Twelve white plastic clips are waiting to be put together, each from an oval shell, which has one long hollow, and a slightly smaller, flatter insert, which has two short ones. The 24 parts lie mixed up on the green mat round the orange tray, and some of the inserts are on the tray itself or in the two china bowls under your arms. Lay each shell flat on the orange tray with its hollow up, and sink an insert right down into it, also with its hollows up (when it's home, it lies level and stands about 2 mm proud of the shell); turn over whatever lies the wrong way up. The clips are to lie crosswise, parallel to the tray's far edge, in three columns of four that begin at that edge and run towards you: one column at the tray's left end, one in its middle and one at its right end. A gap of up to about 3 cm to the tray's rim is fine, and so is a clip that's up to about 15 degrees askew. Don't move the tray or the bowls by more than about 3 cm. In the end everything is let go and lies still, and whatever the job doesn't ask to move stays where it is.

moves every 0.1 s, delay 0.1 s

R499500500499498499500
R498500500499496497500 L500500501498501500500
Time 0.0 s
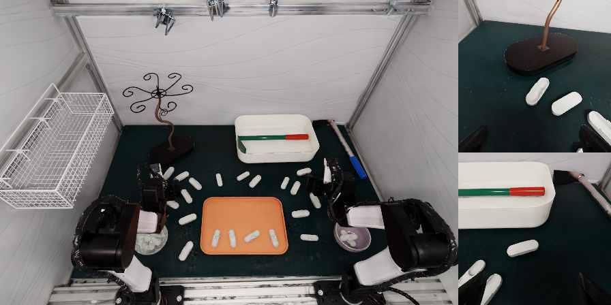C549 R591696388498544590600502501094 L438699383487544589599499515094

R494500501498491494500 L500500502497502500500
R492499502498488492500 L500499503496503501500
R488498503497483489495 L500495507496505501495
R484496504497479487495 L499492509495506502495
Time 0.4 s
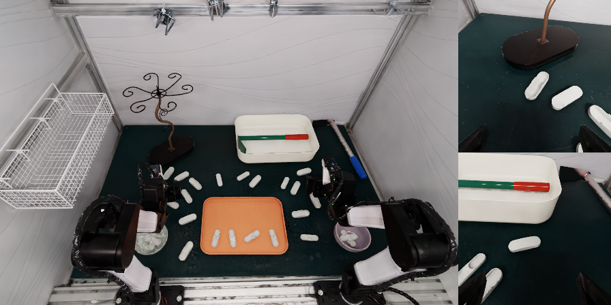C549 R589698387494548588599496510092 L439701383489549587599500513092

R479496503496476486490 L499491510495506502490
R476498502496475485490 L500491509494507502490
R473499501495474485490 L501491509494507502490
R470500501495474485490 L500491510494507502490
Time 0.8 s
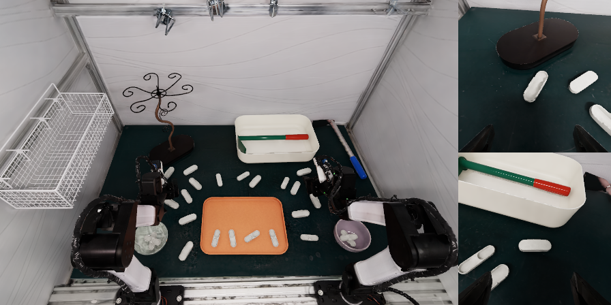C549 R585697389482553583594484530079 L438701385493555583600501507079

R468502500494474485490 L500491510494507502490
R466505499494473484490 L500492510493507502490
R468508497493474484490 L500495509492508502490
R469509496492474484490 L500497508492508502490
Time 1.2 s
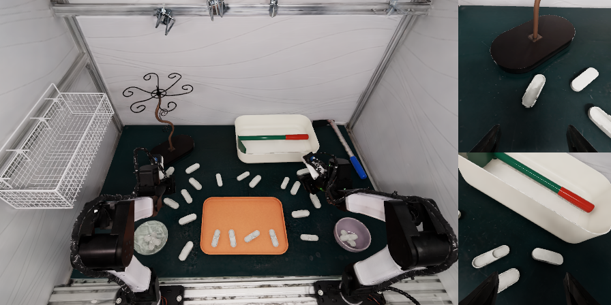C549 R576696390472559576581472552064 L438699389497560580600503501064

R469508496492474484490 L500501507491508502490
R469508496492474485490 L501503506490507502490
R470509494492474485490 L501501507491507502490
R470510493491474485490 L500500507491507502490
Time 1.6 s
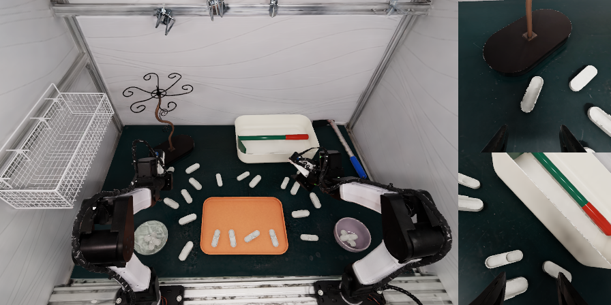C549 R568696392465567565561464570049 L439699391501566575600504495050

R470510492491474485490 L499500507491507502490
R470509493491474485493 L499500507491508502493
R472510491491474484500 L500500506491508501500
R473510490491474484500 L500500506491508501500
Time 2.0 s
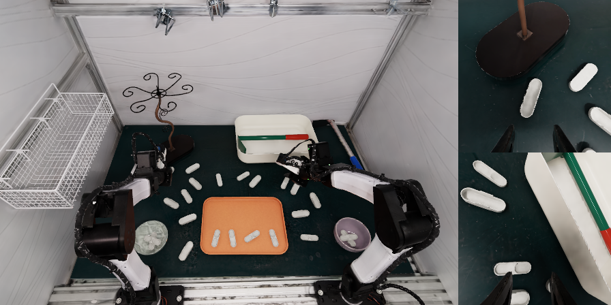C549 R559697393462576553537460584039 L439699394505572569599505488040

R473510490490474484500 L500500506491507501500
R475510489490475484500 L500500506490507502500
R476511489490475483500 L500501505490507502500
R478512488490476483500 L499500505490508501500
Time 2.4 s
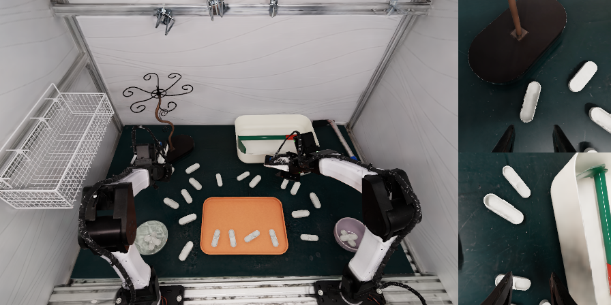C549 R550697394462584540510461592039 L439699397508577563598505482040

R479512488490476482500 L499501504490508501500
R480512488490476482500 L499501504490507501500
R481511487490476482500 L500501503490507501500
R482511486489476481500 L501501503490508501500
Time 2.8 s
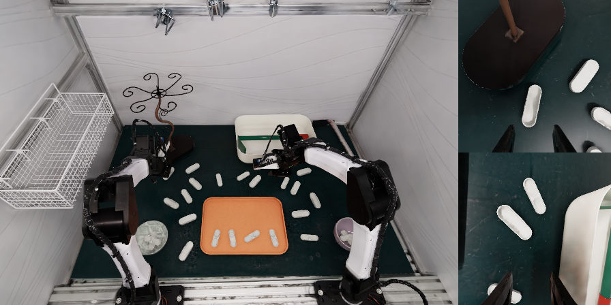C549 R541698396467590528483465592039 L438699400510582556597505475040

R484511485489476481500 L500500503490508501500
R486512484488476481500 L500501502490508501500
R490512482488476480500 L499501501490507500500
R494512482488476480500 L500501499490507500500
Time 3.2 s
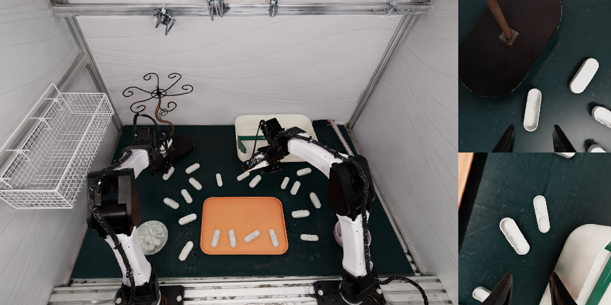C549 R533698397476595518458473587039 L439698403512587549595504468040

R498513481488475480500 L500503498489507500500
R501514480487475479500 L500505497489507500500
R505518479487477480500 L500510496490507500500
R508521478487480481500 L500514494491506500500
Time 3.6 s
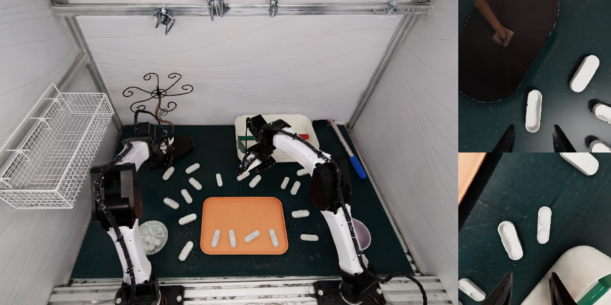C549 R528699399487598512437483576039 L439700404514590541593503463040

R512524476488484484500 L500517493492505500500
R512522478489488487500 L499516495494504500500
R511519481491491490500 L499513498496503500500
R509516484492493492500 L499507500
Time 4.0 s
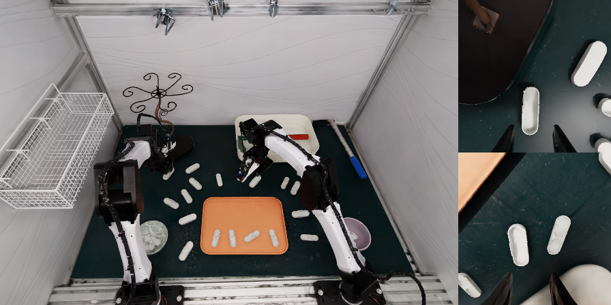C549 R530704396496600505427493568039 L439705403515593534591501459040

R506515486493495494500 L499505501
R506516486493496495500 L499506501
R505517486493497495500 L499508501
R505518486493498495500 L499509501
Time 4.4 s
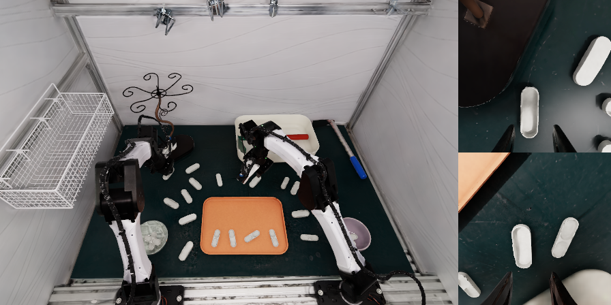C549 R530706396497600505425495567039 L439707403515593534591501459040

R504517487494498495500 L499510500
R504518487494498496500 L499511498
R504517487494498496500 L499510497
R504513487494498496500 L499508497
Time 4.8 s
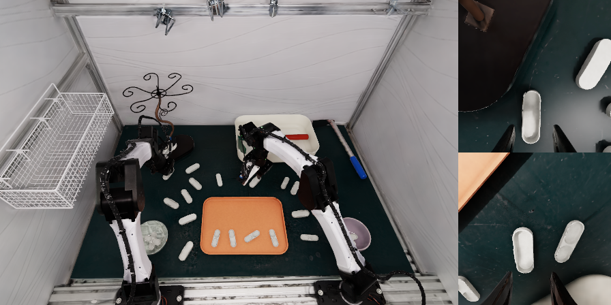C549 R531708396498600504425496566039 L439708403515593534591501459040

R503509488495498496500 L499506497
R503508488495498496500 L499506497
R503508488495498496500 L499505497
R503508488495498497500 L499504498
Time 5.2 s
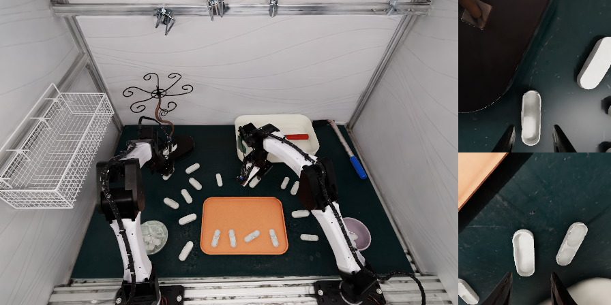C549 R530708396498600504425496566039 L438709403515593534591501458040

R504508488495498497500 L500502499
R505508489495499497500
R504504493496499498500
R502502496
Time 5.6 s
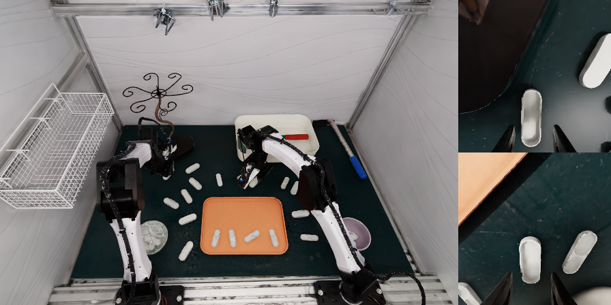C549 R531710393501600501424500565039 L438710403515593533591500458040

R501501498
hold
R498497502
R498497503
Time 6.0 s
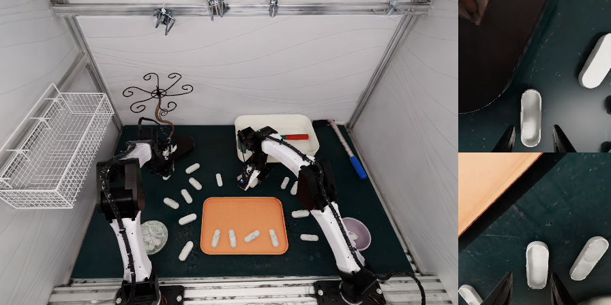C549 R532711392502600498424503565039 L438710403515593533591500458040

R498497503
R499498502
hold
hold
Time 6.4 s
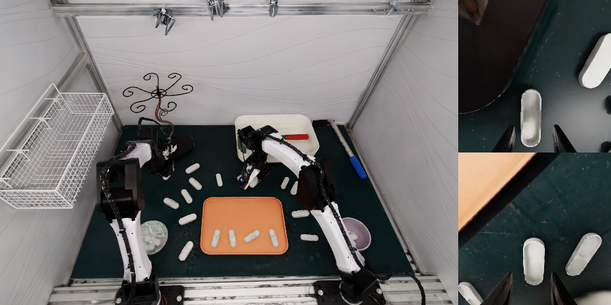C549 R531710393501600500424501565039 L438710403515593533591500458040

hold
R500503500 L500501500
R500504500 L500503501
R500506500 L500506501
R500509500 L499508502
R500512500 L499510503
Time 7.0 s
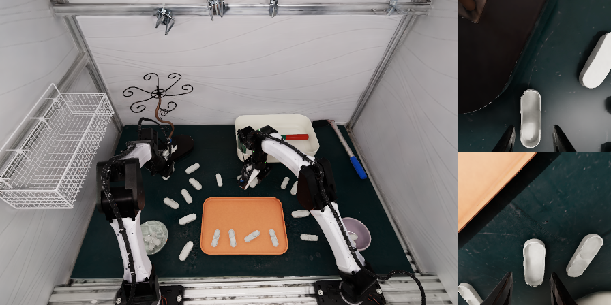C549 R531711393502600499424502565039 L438711403515593532591499458040

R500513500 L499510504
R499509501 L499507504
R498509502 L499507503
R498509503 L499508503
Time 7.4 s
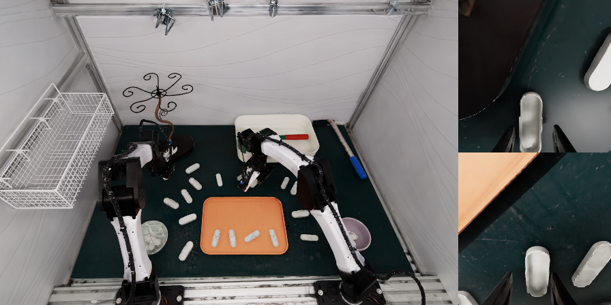C549 R532714392502600498424503565039 L438713403515594532591499458040

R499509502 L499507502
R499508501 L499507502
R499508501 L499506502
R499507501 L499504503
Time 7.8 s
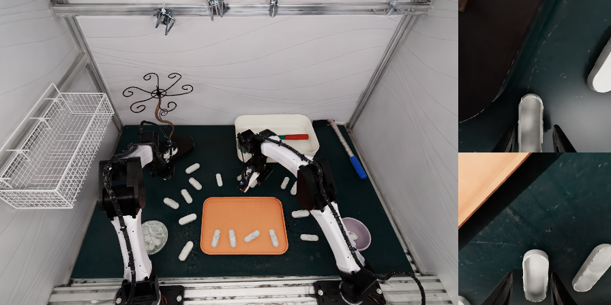C549 R532715392502600499424502565039 L438715403515594532591499458040

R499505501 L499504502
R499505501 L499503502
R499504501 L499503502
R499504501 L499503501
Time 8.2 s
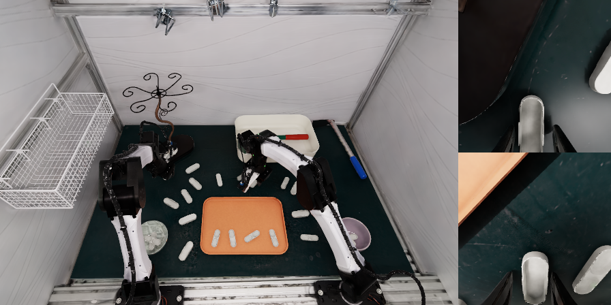C549 R531716393502600499424502565039 L438715403515593532591499458040

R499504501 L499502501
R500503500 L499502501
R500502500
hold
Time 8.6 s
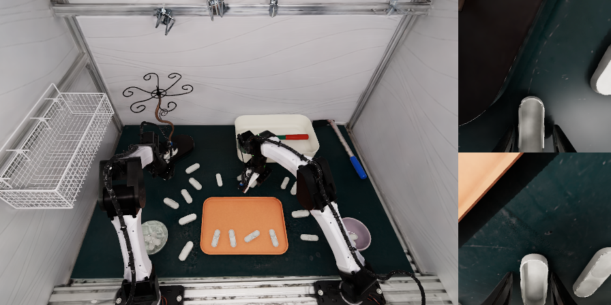C549 R531716393502600499424502565039 L438715404515593533591500458040

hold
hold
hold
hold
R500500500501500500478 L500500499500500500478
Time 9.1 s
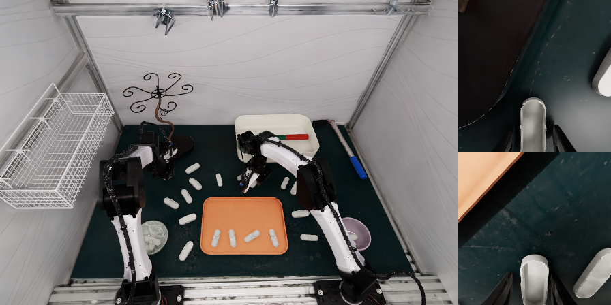C549 R531716393502600499424502565039 L438716404515593533591500458040

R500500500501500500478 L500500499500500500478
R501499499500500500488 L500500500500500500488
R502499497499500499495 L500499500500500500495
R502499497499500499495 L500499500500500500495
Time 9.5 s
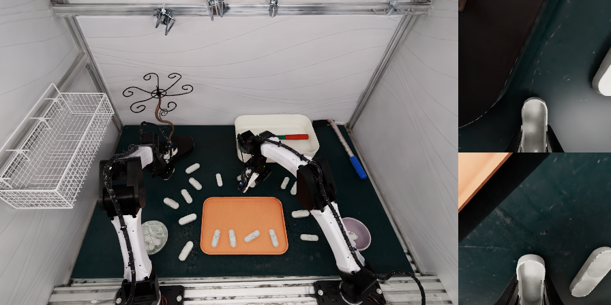C549 R531717393500600500424500565023 L438716404515593533591500458023

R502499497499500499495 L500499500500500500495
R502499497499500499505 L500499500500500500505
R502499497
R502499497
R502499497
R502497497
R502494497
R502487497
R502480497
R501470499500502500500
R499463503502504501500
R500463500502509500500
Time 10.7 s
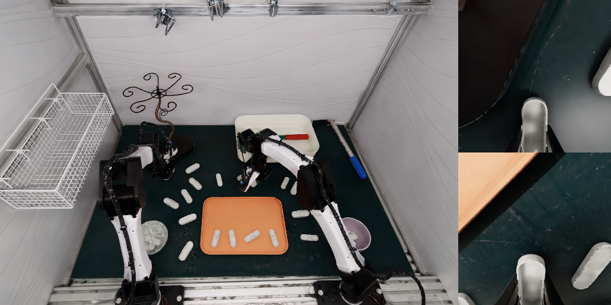C549 R531711393501600499424502565023 L438716404515593533591500458023

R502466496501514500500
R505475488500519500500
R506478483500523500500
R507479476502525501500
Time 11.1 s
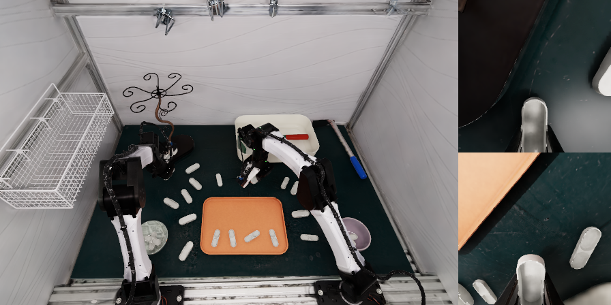C549 R535708387505600493436509576023 L438716404515593533591500458023

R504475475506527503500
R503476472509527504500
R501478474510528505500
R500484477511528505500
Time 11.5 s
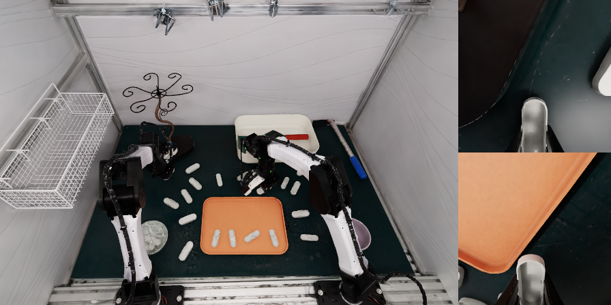C549 R539706374507599491453511588023 L438716404515593533591500458023

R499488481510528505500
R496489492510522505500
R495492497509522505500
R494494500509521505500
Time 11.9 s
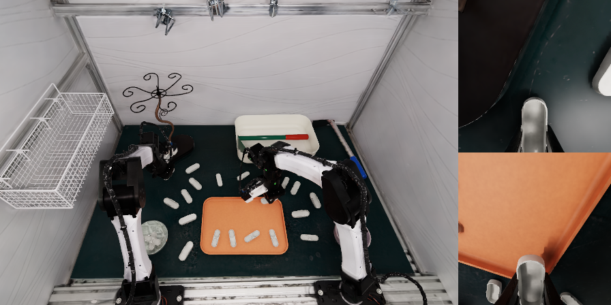C549 R541707366506600492473509596023 L438716404515593533591500458023

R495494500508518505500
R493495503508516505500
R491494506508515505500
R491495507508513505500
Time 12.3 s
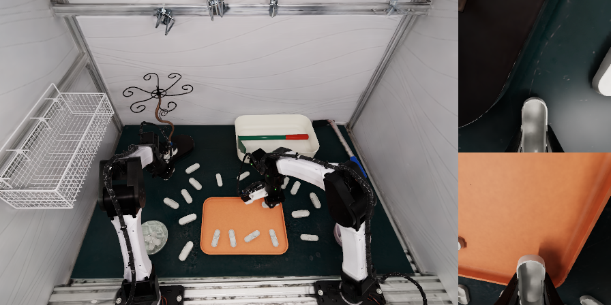C549 R543710362506600492488508599023 L438716404515593533591500458023

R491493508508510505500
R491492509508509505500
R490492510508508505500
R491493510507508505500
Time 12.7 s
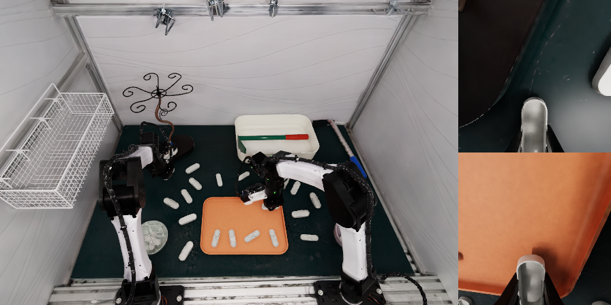C549 R543713362506600493496507600023 L438716404515593533591500458023

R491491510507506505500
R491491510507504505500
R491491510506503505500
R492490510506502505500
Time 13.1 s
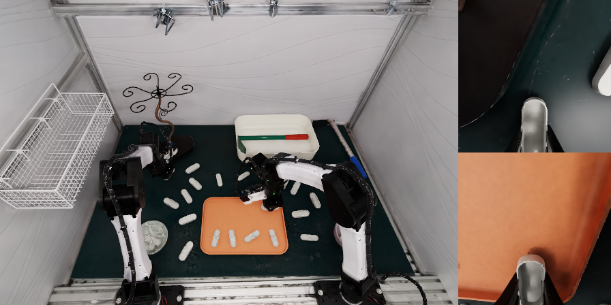C549 R543714362505600494499506600023 L438716404515593533591500458023

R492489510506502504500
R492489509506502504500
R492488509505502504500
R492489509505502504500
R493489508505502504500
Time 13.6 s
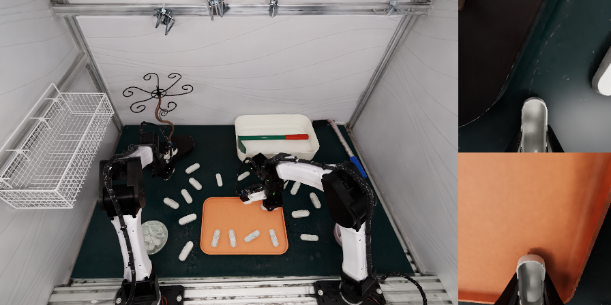C549 R543714362505600494500506600023 L438716404515593533591500458023

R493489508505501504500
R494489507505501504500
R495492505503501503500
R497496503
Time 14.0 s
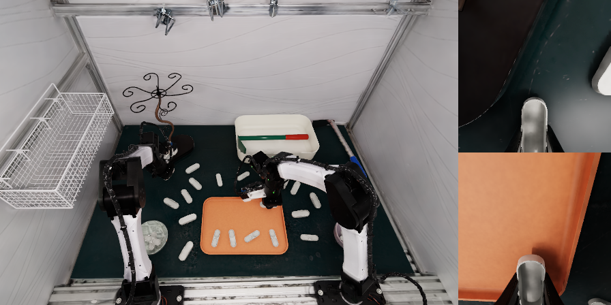C549 R541711364501600499501501600023 L438716403515593533591500458023

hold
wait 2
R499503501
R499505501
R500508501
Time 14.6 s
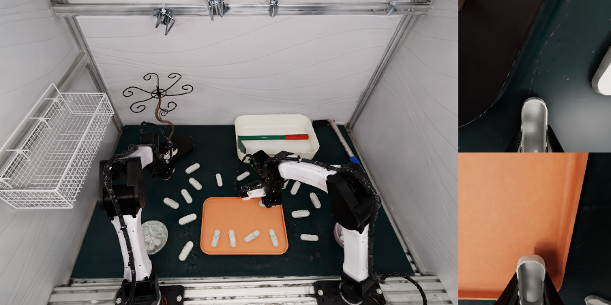C549 R541711364500600499501501600023 L438716403516593533591500458023

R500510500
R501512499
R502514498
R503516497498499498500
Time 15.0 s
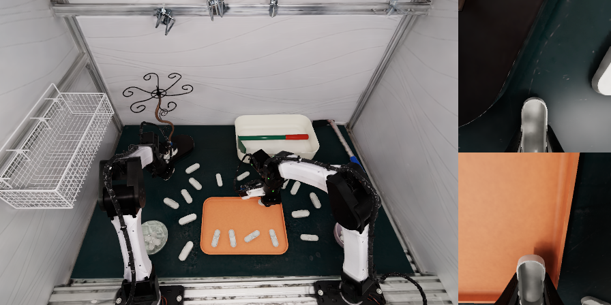C549 R539711366499600502501498600023 L438716403515593533591500458023

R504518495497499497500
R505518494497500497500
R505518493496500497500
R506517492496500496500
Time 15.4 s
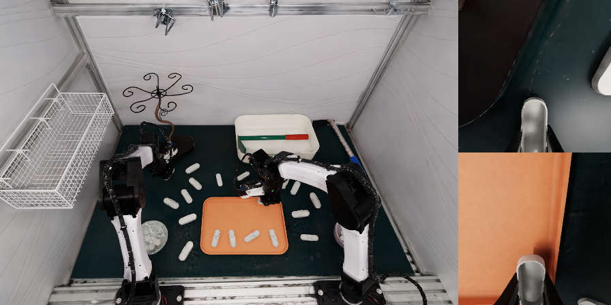C549 R539712366498600502501498600023 L438716403516593533591500458023

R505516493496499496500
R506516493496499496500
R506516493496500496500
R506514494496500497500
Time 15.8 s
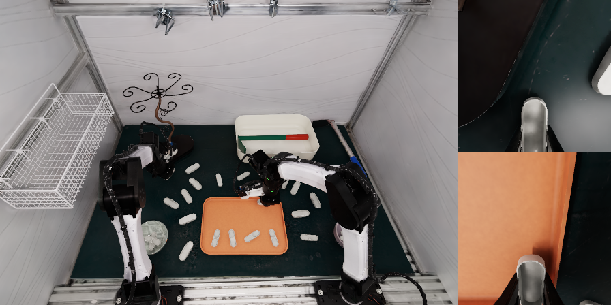C549 R539714365499600501501499600023 L438716403515593533591500458023

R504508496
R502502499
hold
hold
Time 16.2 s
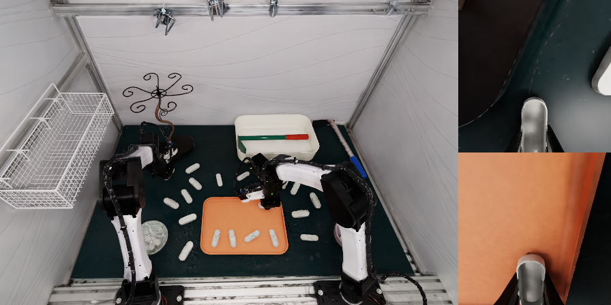C549 R540716364501600499501501600023 L438716403515593533591500458023

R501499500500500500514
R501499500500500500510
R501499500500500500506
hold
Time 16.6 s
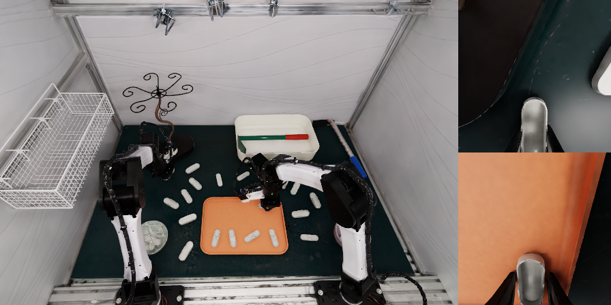C549 R540716364501600499501501600033 L438716404515593533591500458023

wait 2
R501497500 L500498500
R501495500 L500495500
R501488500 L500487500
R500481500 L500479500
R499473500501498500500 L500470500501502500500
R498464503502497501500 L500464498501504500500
